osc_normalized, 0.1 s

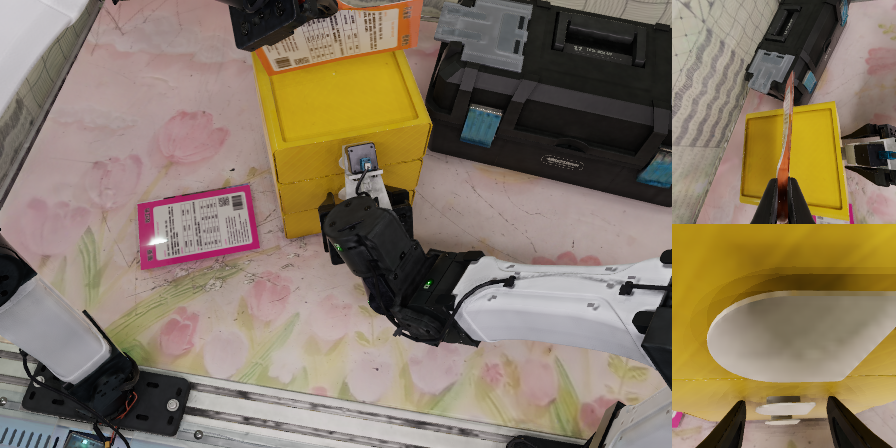R 272 31 117, 84 32 -44, 37 -93 3, 61. L 304 77 390, 53 -52 -68, -85 -34 -41, 9. Camera -107 0 744, 47 7 -88, 16 -99 1

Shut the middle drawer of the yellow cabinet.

[-0.003, -0.004, 0.001, -0.003, -0.001, -0.001, -0.34, 0.001, 0.005, -0.003, 0.000, 0.000, 0.000, 0.90]
